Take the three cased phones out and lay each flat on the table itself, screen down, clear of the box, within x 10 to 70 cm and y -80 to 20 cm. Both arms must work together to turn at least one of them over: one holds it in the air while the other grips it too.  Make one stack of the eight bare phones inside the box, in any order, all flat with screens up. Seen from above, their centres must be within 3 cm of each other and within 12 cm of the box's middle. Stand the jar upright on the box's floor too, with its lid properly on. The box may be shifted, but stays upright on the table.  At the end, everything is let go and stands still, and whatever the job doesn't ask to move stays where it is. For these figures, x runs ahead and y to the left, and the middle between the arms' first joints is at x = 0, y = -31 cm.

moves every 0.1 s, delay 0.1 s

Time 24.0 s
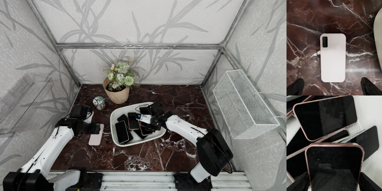C550 R507687351466587536524471593072 L418683334500594533600500500088

R514430499490525506490
R526447501483537507490
R535461502478544507490
R544478506476549507490
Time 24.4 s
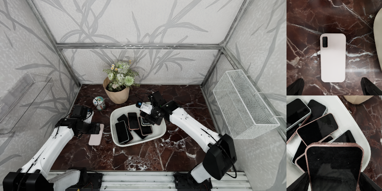C550 R510664354468586539551480584072 L418683334500594533600500500088

R547489508475552507490
R547498508476552507490
R545499508478553508490
R543500510481553508490
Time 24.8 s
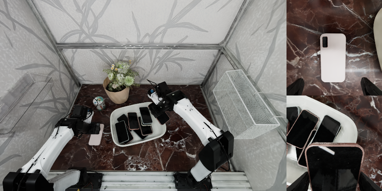C550 R522663358480592534584498555072 L418683334500594533600500500088

R542501511483553508490
R542504511484554507490
R542506511484554507490
R541509511485555506490
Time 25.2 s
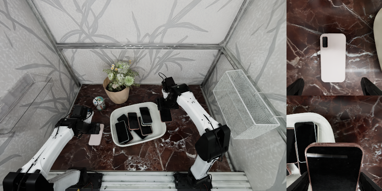C550 R535666364489596527599510504072 L418683334500594533600500500088

R541511511486555505490
R540515510487555504490
R540517510488555503490
R539521510489555502490
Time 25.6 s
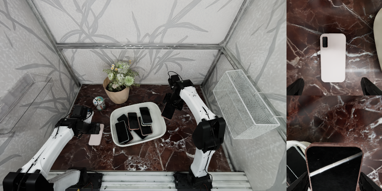C550 R548673369497599517583511445072 L418683334500594533600500500088

R539524510489556501490
R538531510489556500490
R537537509489556500490
R532544506491549499490
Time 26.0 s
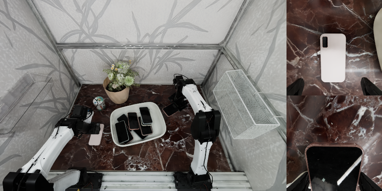C550 R558683374502600508548506412072 L418683335500594533600500500088

R528548504493542498490
R519543502496528498490
R513539499497516498490
R508528498498508499490
